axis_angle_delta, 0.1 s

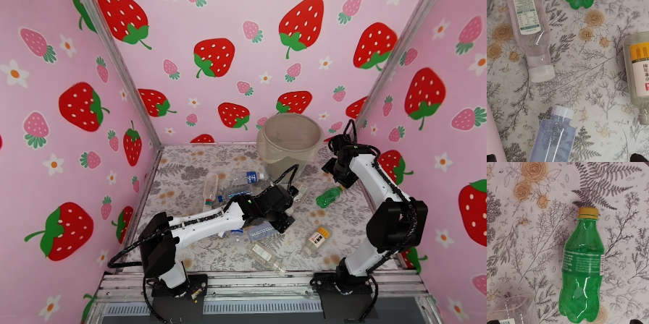R 367 -342 181, 26 -25 -93, -78 -62 -6, 81. L 207 -82 183, 34 -53 -78, -82 -57 4, 83. Camera -118 62 883, 64 0 -77, -1 -100 -1

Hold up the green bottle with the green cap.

right position: -0.4 -0.8 -1.1; rotation: -0.16 0.59 -0.79 4.5; gripper: 8.2
left position: 0.0 0.0 0.0; gripper: 8.4
